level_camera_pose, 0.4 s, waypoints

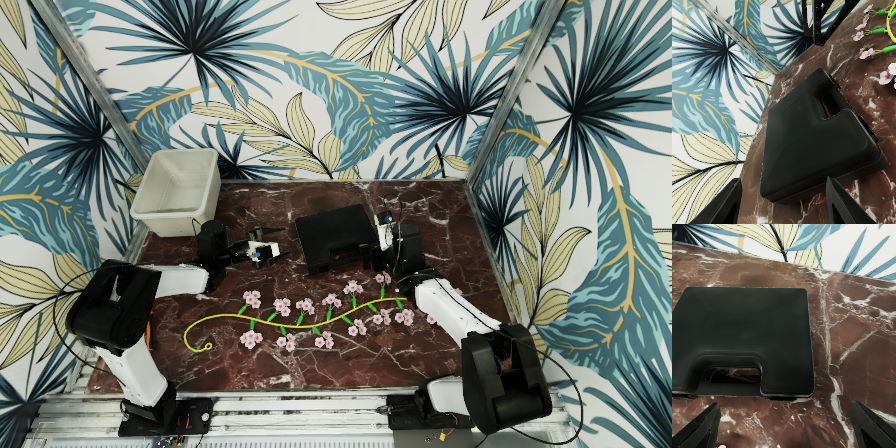R 121 742 487, -26 57 78, 95 0 32, 92. L -138 740 493, 89 19 42, 19 69 -70, 60. Camera 880, 1 80 60, 100 -1 0
R530685372474557578595500532092 L465685373589519542519569430060

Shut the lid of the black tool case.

done
